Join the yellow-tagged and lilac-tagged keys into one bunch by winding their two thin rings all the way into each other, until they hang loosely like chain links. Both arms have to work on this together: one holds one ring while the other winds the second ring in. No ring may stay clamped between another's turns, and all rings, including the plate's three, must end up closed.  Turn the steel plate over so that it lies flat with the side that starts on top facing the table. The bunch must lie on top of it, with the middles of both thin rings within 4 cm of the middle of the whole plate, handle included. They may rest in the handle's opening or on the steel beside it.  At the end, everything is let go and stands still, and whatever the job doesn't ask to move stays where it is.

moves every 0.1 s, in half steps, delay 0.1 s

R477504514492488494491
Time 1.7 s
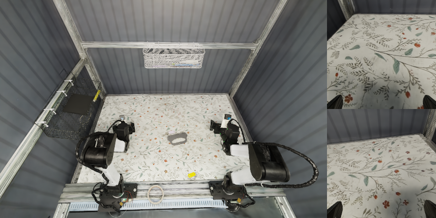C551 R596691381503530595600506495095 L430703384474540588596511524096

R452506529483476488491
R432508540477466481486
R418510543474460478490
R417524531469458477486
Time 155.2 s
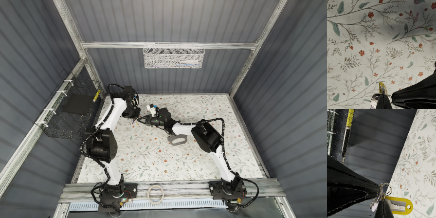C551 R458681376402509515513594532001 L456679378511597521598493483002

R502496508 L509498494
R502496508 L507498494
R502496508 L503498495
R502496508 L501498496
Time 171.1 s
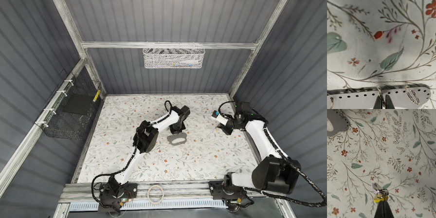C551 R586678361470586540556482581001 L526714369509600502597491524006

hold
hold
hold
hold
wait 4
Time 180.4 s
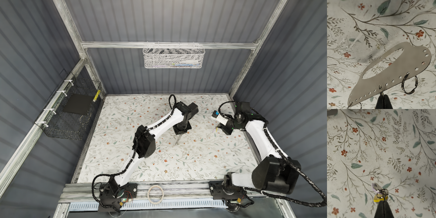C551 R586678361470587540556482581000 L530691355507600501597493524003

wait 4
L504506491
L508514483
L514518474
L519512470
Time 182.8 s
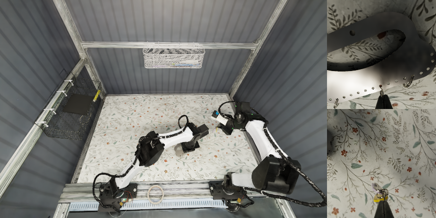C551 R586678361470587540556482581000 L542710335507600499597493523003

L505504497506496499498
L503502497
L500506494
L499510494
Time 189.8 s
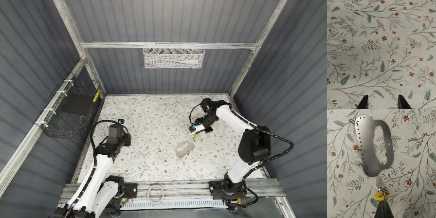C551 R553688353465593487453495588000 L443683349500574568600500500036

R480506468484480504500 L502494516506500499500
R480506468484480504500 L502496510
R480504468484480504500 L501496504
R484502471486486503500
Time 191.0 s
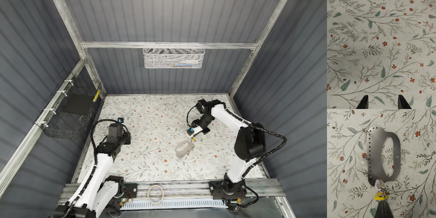C551 R549689349466591476441500581000 L443683351499572570600501500036

hold
hold
hold
hold
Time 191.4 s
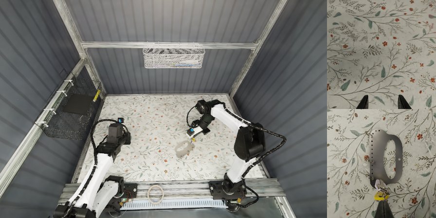C551 R549689348466590474441501581000 L443683351499572570600501500036

R496516499
R493530496
R488544493
R485552491501504498500
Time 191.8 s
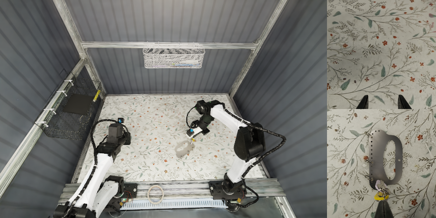C551 R548690347466590474440501580000 L443683351499572569600501500036

R482550492
R477546491504506499500
R475542492504506499500
R473538490504506499500
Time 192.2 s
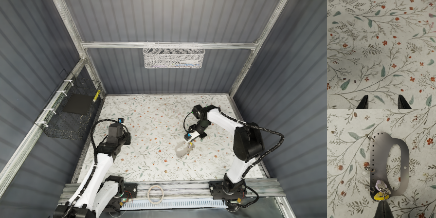C551 R545697344467590473439502579000 L443683351499572569600501500036

R473536492504506501500
R475536490502508501500
R477536491502508501500
R477534491502508500500
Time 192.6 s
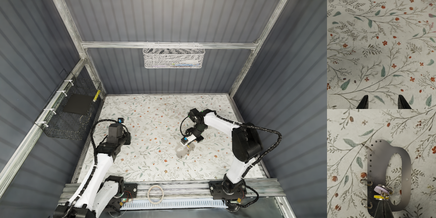C551 R541702341467590473439502579000 L443683351500572569600501500036

R485526498504506499500
R485526498502506500500
R489528497502506500500
R493528496502506500500
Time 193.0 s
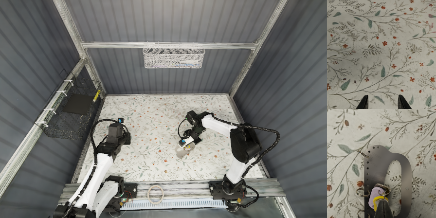C551 R538705340467591474439501579000 L443683351500572570600501500036

R493526496500506500500
R493524498500506500500
R493524498
R495526495
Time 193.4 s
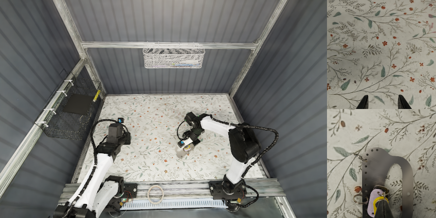C551 R537707340467591474440500580000 L443683351500572570600501500036

R495526495
R497522497
R498518499
R500514500
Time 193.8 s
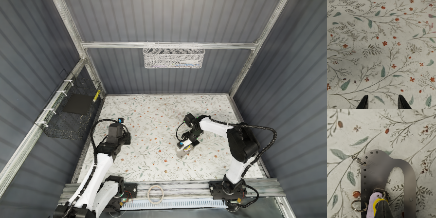C551 R536710339467591474440500580000 L443683351500572570600501500036

R502512500
R501512498
R501510498
R501510498
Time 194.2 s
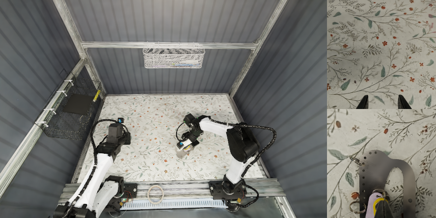C551 R536710339466591475440500580000 L443683351500572570600501500036

R502506500
R504506499
R506504499
R506504499
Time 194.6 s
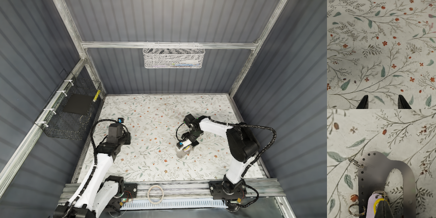C551 R535711339465590475441500581000 L443683351500572570600501500036

R506504499
R506504499
R506504499
R506504499
R506500499501500496514
R506498499501500496510
R506496499501500496513
R502490501501500498505
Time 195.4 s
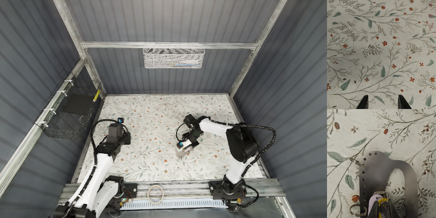C551 R536711338466590475442501581012 L443683351500572570600501500036

R505478505
R510466508
R513452511
R513440517
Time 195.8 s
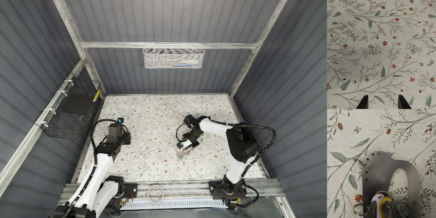C551 R536710338467590473442503581016 L443683351500572570600501500036

R517428520507498502510
R522418521507496502510
R526408522507496502520
R530404521506496500515
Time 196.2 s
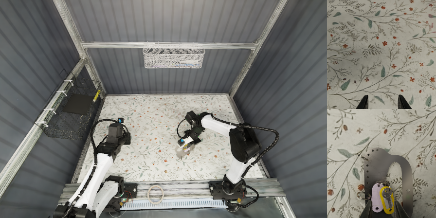C551 R538703340466590473443503582028 L443683351500572570600501500036

R526426512506496500508
R521448501504494499500
R513468495504494499500
R510472499504496501500
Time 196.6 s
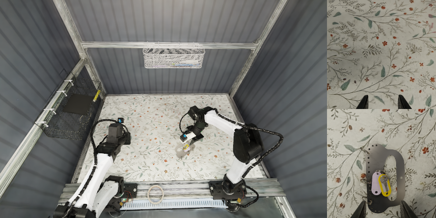C551 R540696342466590473443503582040 L443683351500572570600501500036

R505474505507496502500
R506474507507496502500
R504476507507498502500
R503482505506498500500
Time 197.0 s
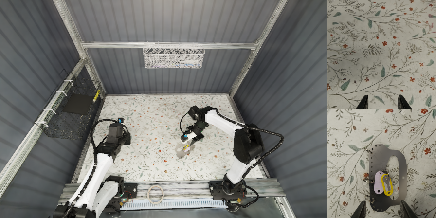C551 R541695342467590473442503581040 L443683351500572570600501500036

R503492503
hold
hold
hold
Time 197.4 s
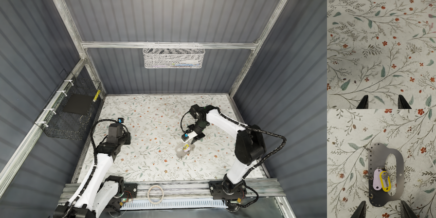C551 R541692342467591475441501581040 L443683351500572570600501500036

hold
hold
hold
hold
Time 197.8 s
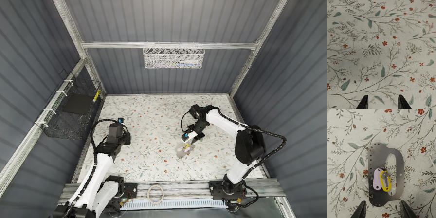C551 R541693343467591475441501581040 L443683351500572570600501500036

hold
hold
hold
hold
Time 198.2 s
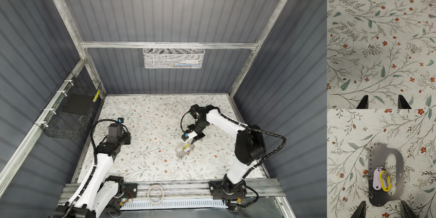C551 R541692343467591475441501581040 L443683351500572570600501500036

hold
hold
hold
hold
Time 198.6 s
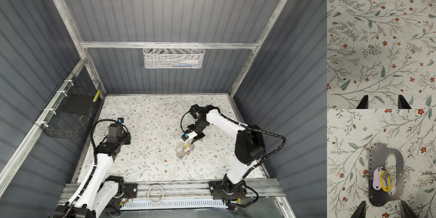C551 R541692343467591475441501581040 L443683351500572570600500500036

done
